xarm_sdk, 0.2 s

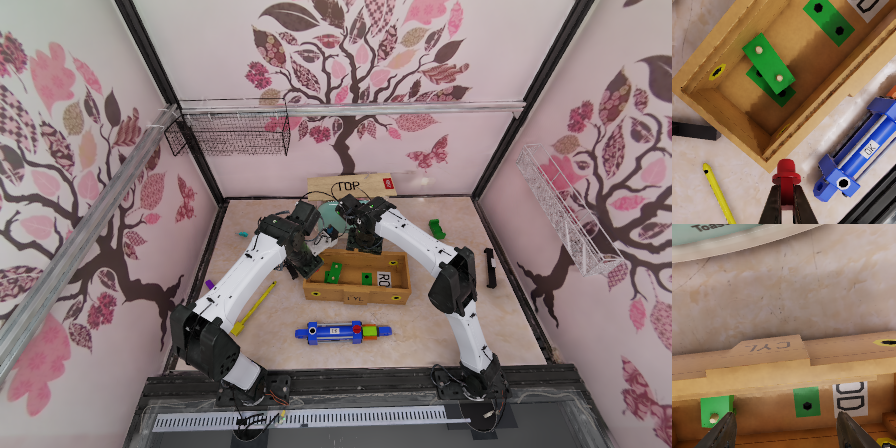R 372 -24 149, 25 -4 -97, -20 -98 -1, 62. L 271 136 207, 17 -22 -96, -78 -63 1, 6. Camera -128 71 888, 64 -1 -77, -2 -100 -1
right.set_servo_cartesian([372.3, -24.5, 148.9, -179.2, -14.4, -11.6])
right.set_gripper_position(573)
left.set_servo_cartesian([270.6, 135.7, 206.9, 179.7, -16.5, -50.9])
left.set_gripper_position(56)

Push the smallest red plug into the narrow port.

right.set_gripper_position(579)
left.set_servo_cartesian([225.8, 140.8, 202.9, 180.5, -8.4, -56.3])
left.set_gripper_position(0)
